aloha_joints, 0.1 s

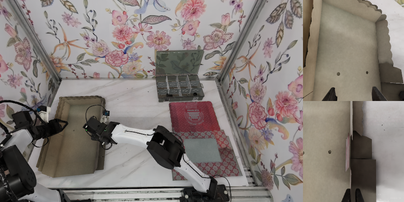R joints 60 135 109 -30 15 62, 333 177 67, 49 32 -81, -2 -92 -38, 8. L joints 25 93 55 -22 38 3, 375 364 113, 62 -40 -68, 0 -86 51, 46. Camera -108 -28 900, 60 -8 -79, -11 -99 2
[0.429, 1.628, 0.954, -0.379, 0.666, 0.060, 0.49, 1.052, 2.359, 1.911, -0.531, 0.263, 1.079, 0.08]

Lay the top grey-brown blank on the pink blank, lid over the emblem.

[0.429, 1.628, 0.954, -0.379, 0.666, 0.060, 0.48, 1.053, 2.360, 1.918, -0.536, 0.263, 1.080, 0.00]
